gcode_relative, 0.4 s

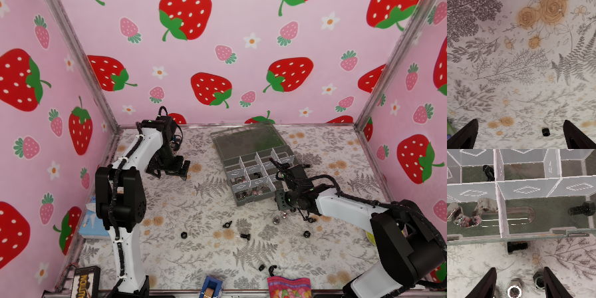R 337 -160 63, 50 11 -86, 22 -98 1, 53. L 401 247 113, -1 -4 -100, -17 -98 4, 95. Camera -124 46 900, 64 1 -77, 0 -100 -2

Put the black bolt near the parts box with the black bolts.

T1 G91 G1 X0.7 Y-1.0 Z0.0 A-0.4 B0.0 C0.1 S52.2
T2 G91 G1 X0.0 Y0.1 Z-2.4 A0.0 B0.1 C0.3 S95.6
